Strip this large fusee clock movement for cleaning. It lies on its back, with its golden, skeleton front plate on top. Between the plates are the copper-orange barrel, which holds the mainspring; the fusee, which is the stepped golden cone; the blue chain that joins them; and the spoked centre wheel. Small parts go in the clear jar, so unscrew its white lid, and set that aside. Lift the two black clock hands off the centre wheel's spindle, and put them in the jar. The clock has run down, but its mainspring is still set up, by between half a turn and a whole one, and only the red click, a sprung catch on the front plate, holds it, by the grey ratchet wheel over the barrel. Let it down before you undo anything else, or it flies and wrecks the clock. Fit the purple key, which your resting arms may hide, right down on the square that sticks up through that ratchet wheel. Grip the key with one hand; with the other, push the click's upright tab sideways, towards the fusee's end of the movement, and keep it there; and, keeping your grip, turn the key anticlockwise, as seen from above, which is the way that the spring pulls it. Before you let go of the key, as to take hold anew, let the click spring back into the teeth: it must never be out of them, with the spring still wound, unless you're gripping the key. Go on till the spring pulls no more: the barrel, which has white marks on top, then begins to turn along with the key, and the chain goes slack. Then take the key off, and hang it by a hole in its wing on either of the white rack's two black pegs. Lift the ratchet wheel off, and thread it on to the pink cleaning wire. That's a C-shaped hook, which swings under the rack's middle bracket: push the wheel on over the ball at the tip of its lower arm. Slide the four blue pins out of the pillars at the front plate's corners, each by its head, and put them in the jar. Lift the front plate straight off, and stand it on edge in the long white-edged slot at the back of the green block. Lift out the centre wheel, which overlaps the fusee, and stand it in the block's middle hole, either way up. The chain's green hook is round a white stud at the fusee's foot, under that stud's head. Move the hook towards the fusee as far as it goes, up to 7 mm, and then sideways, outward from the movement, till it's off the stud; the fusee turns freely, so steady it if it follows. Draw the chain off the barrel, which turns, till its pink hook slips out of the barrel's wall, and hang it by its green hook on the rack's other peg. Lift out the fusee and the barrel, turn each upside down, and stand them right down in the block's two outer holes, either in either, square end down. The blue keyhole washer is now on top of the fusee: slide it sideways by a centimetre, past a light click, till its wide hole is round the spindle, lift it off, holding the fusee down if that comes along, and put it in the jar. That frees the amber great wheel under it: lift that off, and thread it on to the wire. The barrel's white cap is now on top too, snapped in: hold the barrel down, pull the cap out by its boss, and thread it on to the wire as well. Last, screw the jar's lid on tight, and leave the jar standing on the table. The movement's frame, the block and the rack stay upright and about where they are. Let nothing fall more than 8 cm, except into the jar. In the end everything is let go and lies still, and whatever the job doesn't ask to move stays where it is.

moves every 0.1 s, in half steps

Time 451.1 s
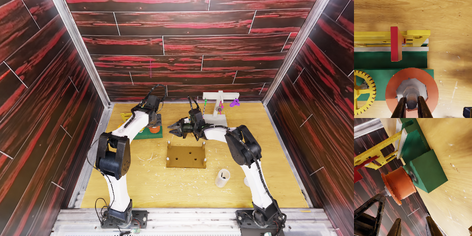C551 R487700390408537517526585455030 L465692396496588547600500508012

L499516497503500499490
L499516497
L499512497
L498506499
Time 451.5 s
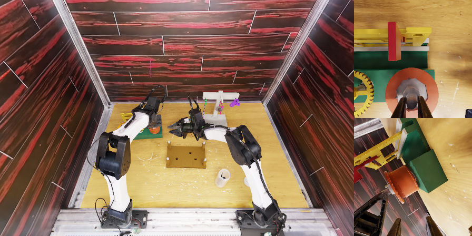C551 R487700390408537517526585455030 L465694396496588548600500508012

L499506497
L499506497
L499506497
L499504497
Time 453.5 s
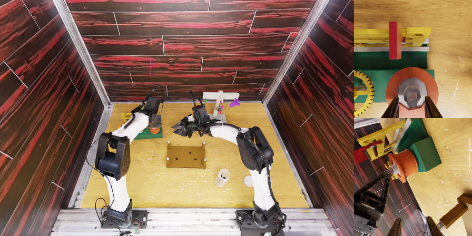C551 R495690383413548515539584462030 L465693396496587549600500508027

R581502456504490457500 L500444491
R585512452500488451500 L500436487
R570512460499490459500 L502442487
R575500460501490458500 L500446487
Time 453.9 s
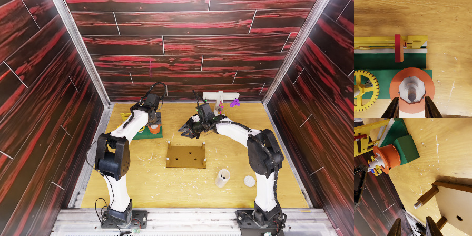C551 R505690377423563512556575465030 L465688396496588548600500508027

R577488463507488456500 L501452485
R583482461509486451505 L500458487
R584476462511484447505 L501460489
R584484467510484445500 L502462492
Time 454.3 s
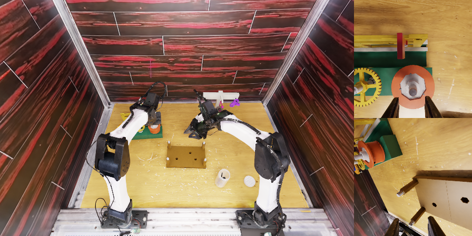C551 R514687372437577512573563474034 L465687395496588547600501508027

R585496465507484443500 L502464492
R583508469505484442500 L501462494
R583512470505484442500 L503468495
R575514476506482440500 L503478495
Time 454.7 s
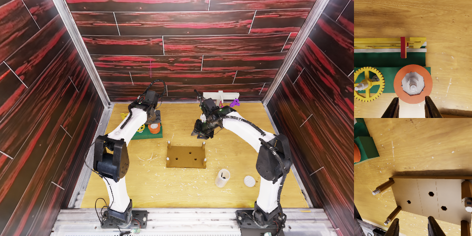C551 R524687370457590513588544481034 L464683395496587549600500508027

R569516479508482441500 L504494497
R562520484506482445500 L504506497
R557528489504486448500 L503508499
R550530494503488454500 L504508500
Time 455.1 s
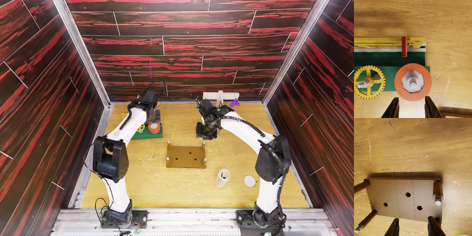C551 R531688368477596516596524490034 L464682394496587548600499508027

R541530499501490462500 L502506501
R534532499499492466500 L502506501
R531536500496492469500 L502506501
R528538498495492470500 L501506503
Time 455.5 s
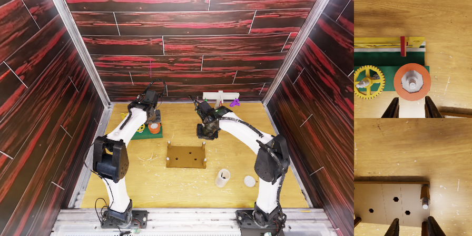C551 R534690369488597520599513494034 L465682394497587548600499508027

R524534497492494476500 L501506503
R521528498493496478500 L499506502
R520528497493496478500 L499506502
R518526496494496481500 L499506502
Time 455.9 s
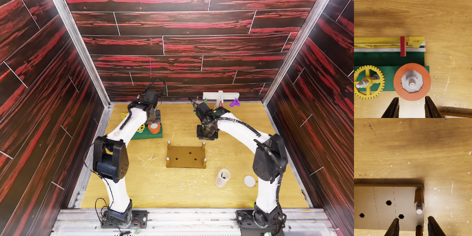C551 R535692369494598520600507496034 L465682394497587548600499508027

R514524494492496485500 L499506502
R514520494491498486500 L499506502
R514520494490498488500 L499506502
R513520493490498488500 L499506502
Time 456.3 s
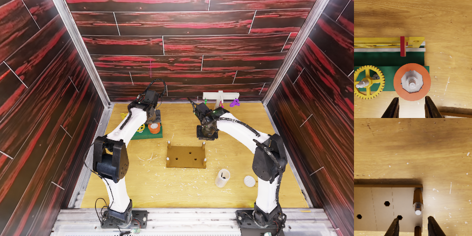C551 R536692369495598521600506496034 L465682394497587548600499508027

R513520493490498488500 L499506502
R512518495492498489500 L500504500
R509510496495498493500
R504502497
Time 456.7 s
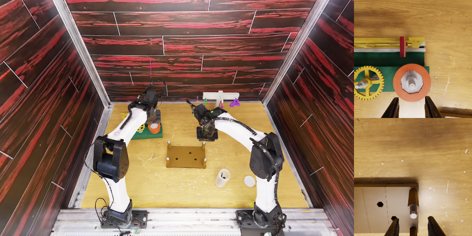C551 R537695368500599517600501497034 L465682394497587548600499508027

hold
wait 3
R500504500
R500508500
R501520498
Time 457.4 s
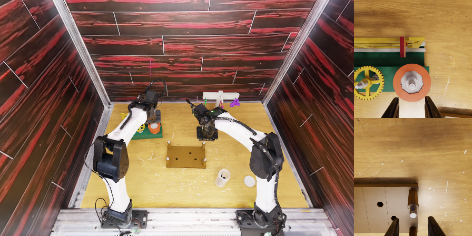C551 R537695369500599517600501497034 L465682394497587548600499508027

R502532496
R503544495
R503546495
R498536499
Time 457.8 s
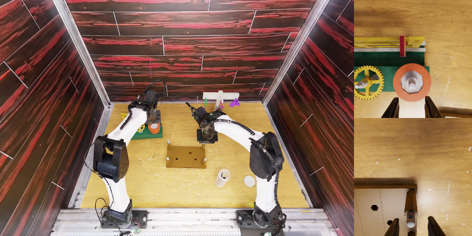C551 R538700367501599516600500497034 L465682394497588548600499508027

R497530501
R496528503
R498530499
R499526497
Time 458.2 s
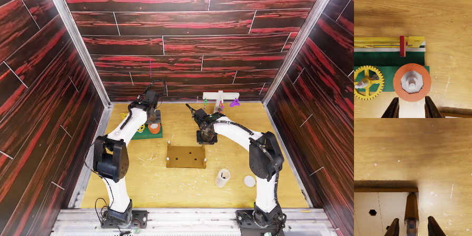C551 R537702368500599517600501497034 L465683394497588548600499508027

R499526497
R499528497
R500528496
R500526496
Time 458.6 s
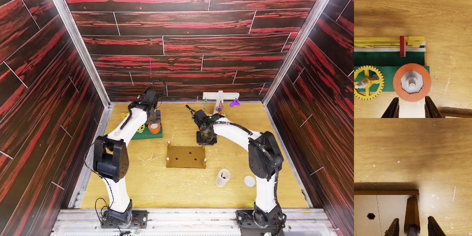C551 R537704368500598517600501497034 L465683394497588548600499508027

R500524496
R500520496
R502518496
R502516496
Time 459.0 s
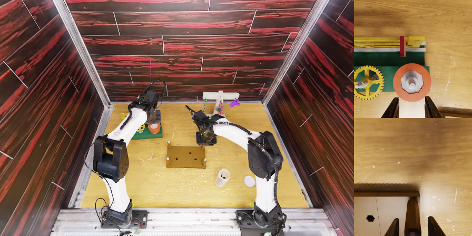C551 R537705368500598518600501498034 L465683394497588548600499508027

R503514495
R503514495
R503514495
R502510496
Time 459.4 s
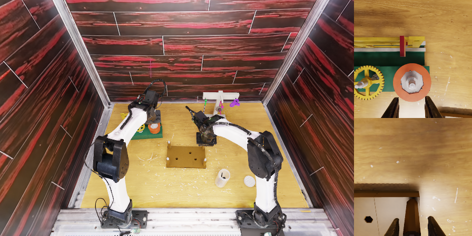C551 R537707368500599517600501498034 L465683394497588548600499508027

R501506498
hold
hold
hold
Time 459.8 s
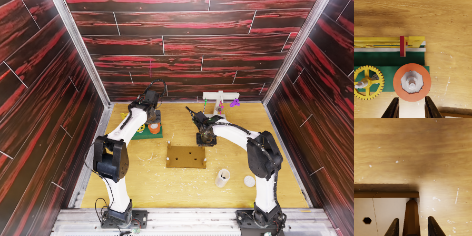C551 R537707368500599517600501498034 L465683394497588548600499508027

R499500497500502500466
R501500498500502500466
R502500501500502500485
R503500499500500500484
R503500499500500500484
R501500498
R499500497
R496500495
R490500493500502500490
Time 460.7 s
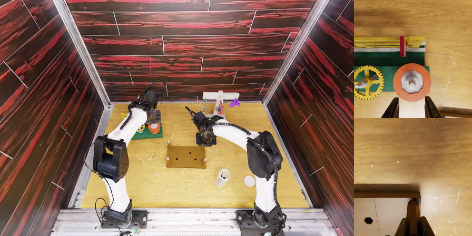C551 R537707368500598517600501497017 L465683394497588548600499508027

R484500492
R477500488500504500490
R472500485
R466500483499504502490
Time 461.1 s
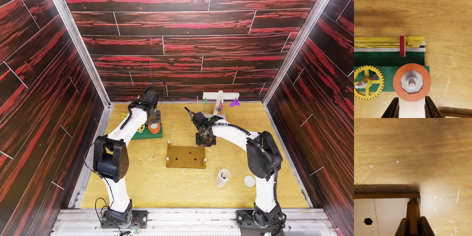C551 R537707367501598518600500496017 L465683394497588548600499508027

R467500485
R464500486498504504490
R463500485
R464500486
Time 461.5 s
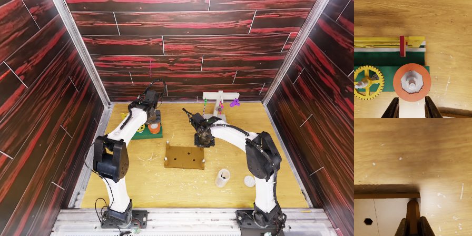C551 R535707366501598518600500493017 L465683394497588548600499508027

R462500487
R462500487499502502490
R463500490
R465500489
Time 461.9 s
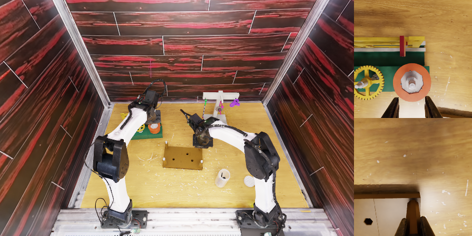C551 R533707365502598518600500492017 L465683394497588548600499508027

R471500492
R474500493
R476500494
R476500494
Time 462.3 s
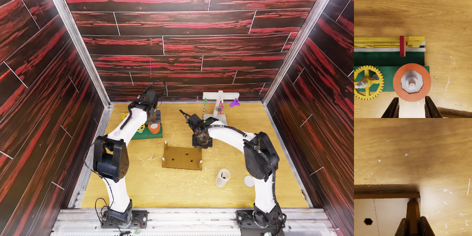C551 R532707365502598518600500491017 L465683394497588548600499508027

R476500494
R480500494
R486500497
R490500497
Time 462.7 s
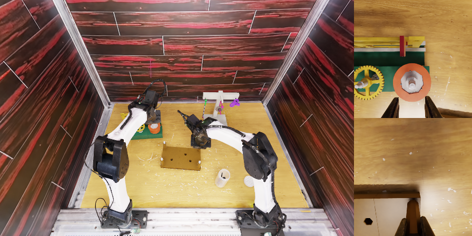C551 R531707365502598518600500491017 L465683394497588548600499508027

R492500498
R492500498
R494500499
R496500498
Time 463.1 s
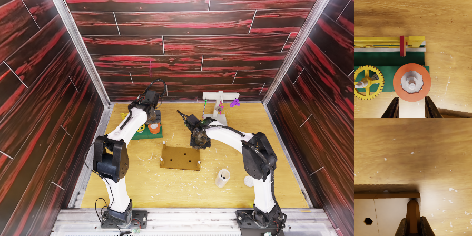C551 R530707365502598518600500492017 L465683394497588548600499508027

hold
hold
R496500498499498502524 L489496499
R496500498499498502524 L479490498497498501500
R498500499499498502520 L454476494491494500510
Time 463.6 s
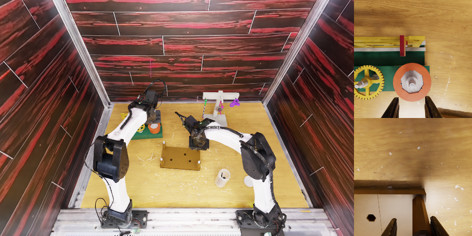C551 R527708363501599517600500494040 L464683394496588547600500508029

R512496508 L433462490486492502510
R516490513 L412454493484490501519
R516486513 L405466492479490501514
R512482511 L416490484473492500508
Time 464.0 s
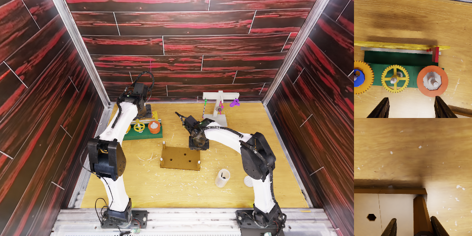C551 R528708363500599516600501494040 L451674394493589544599500516050

R510470507 L419514483470494498505
R510456507 L416524484469494495500
R511450505 L420526486471494494500
R512442504 L422534489474494493500
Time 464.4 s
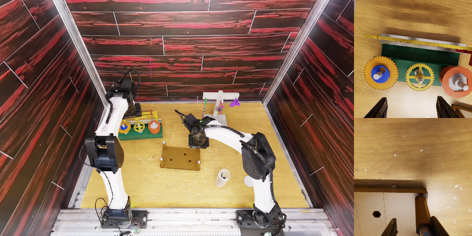C551 R527705364500599517600501495040 L437676394491594533598502522054

R515438501 L431544489477496493500
R514434503 L441546492480498492500
R515444501 L457536496486498493500
R516448499 L467530499490500493500
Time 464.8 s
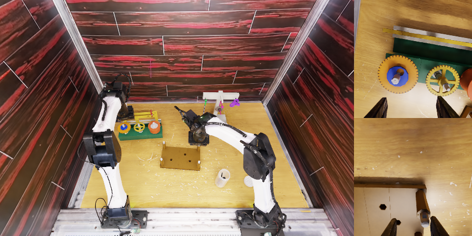C551 R527699364500599517600501495040 L428682392491597524597502525054

R517452497 L473526500492500494500
R517452497 L475526501494500495500
R515452501 L474530502492498494500
R516458499 L477528502494498495500
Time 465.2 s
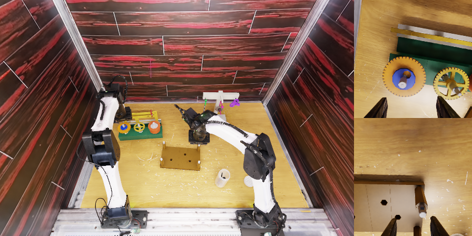C551 R527696364500599516600501495040 L425685392492597521597502526054

R516460499 L480526503494500495500
R515464501 L485518503
R514462503 L487518504
R513460505504504502500 L485520503498500495500
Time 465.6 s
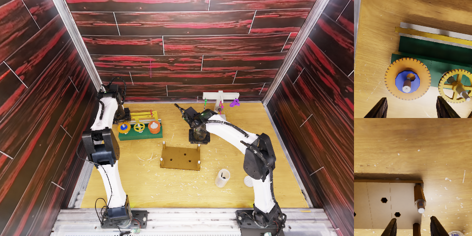C551 R527694364501599516600500495040 L423687392493598520597502526054

R514462503504504502500 L483522503498498495500
R514464503 L483522503496498495500
R515472501 L488522501496498495500
R515472501 L493518501496500495500
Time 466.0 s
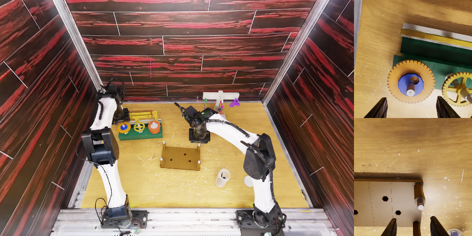C551 R527693364501599516600500495040 L422688392493598519596501527054

R514474503 L495514502
R513474502 L495512502
R510474503505504503500 L495512502
R505476503505502503500 L495510502
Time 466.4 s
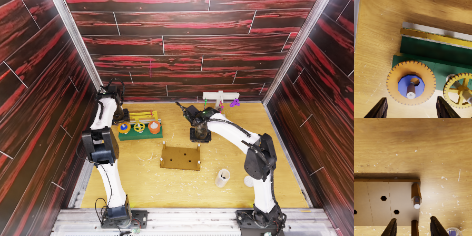C551 R528691364500599516600501494040 L421689392494598518596501527054

R504482502 L496504500
R502492501 L499496502
L501494503
R502504501 L502494501
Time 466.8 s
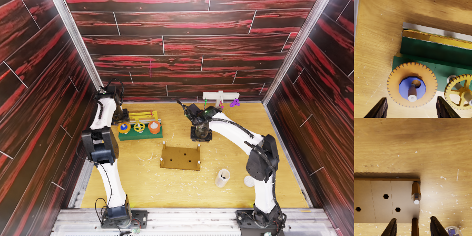C551 R529689364499598517600502493040 L421690393495598518596500527054

R502504501
R502504501
R501504503
R502504501
R502504501
R502504501
R502504501
R502504501
R502504501 L501502498
R500504500 L501506498500502500500
R500504500 L501512498500504500500
R500504500 L500518500500508500500
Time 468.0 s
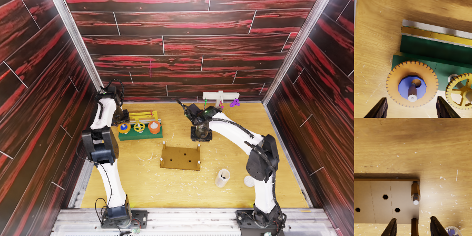C551 R529689364500598518600502493040 L421691392495599516597500526054

R500504500 L498518504502508501500
R500504500 L498516508504508500500
L498512508506506501500
L497512510506504501500
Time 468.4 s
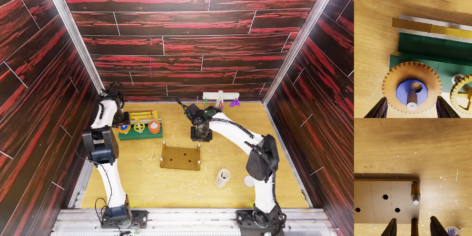C551 R529689364500598518600502493040 L421695391496599515597500523054

R500504500 L497510510506504501500
L496504512507502499500
L497504510506502501500
L498504508506502501500
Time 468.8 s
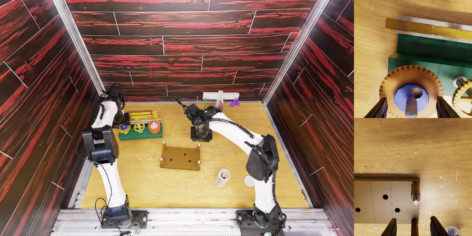C551 R529689364500598518600502493040 L421697391496599516598500522054

L496504507
L496502507
L496498507
L496498507
L496498507
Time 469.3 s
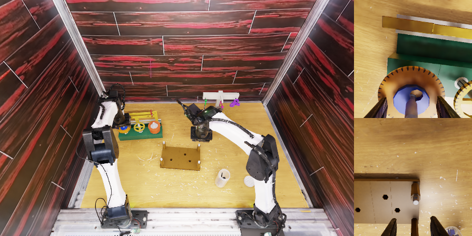C551 R529689364500598518600501493040 L421697391496599516598500522054

L496498507
L496498507
L497498505
L497498505
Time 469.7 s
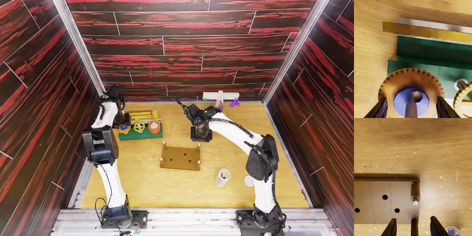C551 R529689364500598517600501493040 L421697392496598518598500521054

L497500501
L498500499
hold
hold
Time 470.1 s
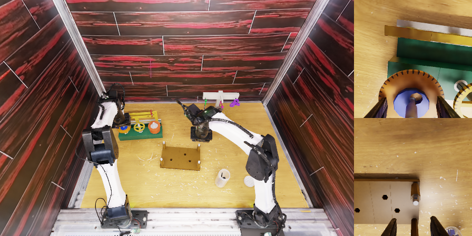C551 R529689364500598517600501493040 L421697392496598519598500521054

L499500497498498499460
L499500497498498499460
L501500498498500499462
L501500498498500499462
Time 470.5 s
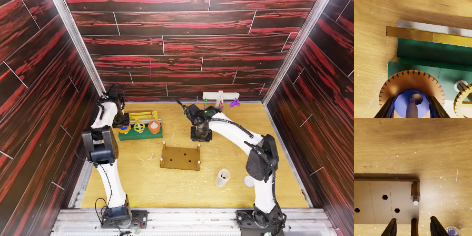C551 R529689364500598517600501493040 L421697393496598519598500521038

L501500498498500499462
hold
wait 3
L501500498
L499500497
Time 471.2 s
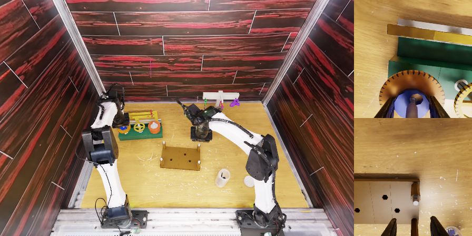C551 R529689364500598517600501493040 L421697392496598518598500521038

L500500496
L499500493503500499490
L498500490
L498500486
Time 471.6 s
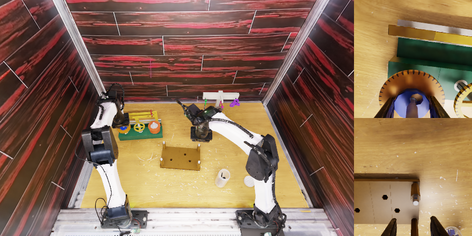C551 R529689364500598517600501493040 L421697392497598519598499522038

L496500482503500499490
L497500480
L496500482
L497500485
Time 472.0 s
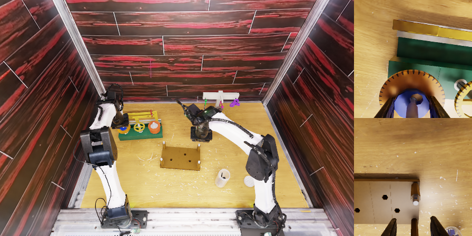C551 R529689364500598517600501493040 L420697392498598521598497522038

L497500485
L497500483
L496500482
L496500487
